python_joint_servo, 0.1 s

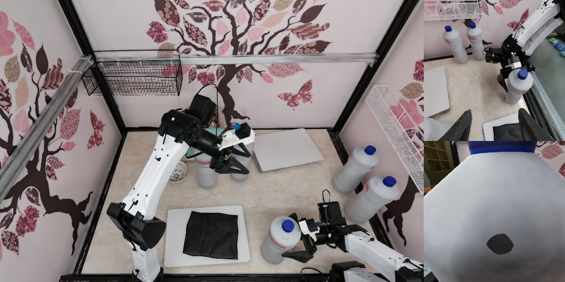R joints 6 60 13 -19 -86 -66, 118 -123 147, -7 100 -6, 100 7 -1, 94. L joints -28 105 129 -87 57 57, 246 4 396, -18 -85 -49, -98 20 2, 54. Camera -128 87 918, 66 1 -75, -1 -100 -2
right.servo_j([0.100, 1.054, 0.233, -0.336, -1.502, -1.147])
right.gripper.move(0.094)
left.servo_j([-0.490, 1.829, 2.253, -1.515, 1.000, 0.993])
left.gripper.move(0.054)

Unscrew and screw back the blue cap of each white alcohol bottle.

right.servo_j([0.100, 1.031, 0.206, -0.263, -1.460, -1.078])
